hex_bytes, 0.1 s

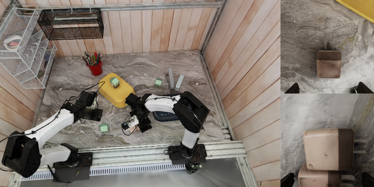R -17 928 354, -17 98 -11, -53 1 85, 92. L -274 885 406, 8 92 38, 98 1 -21, 79. Camera 948, -1 85 52, 100 1 0

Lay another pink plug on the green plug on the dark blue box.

8008008008008008000BA800800800800800800288
